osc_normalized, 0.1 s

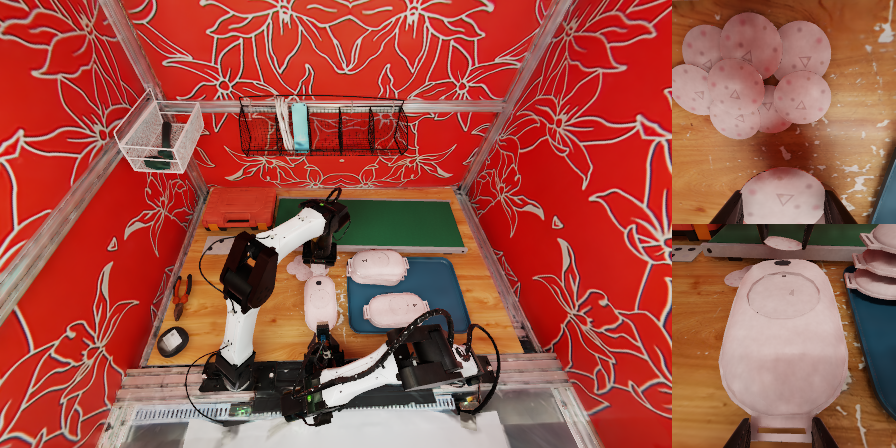R 86 75 59, 90 7 -43, 7 -100 -1, 37. L 301 88 89, -1 9 -100, -5 -99 -9, 49. Camera -150 61 856, 63 -4 -78, -3 -100 2

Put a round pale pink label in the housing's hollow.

[0.000, 0.000, 0.000, 0.000, 0.000, 0.000, 0.47, -0.076, 0.051, 0.010, -0.003, -0.011, 0.027, 0.07]
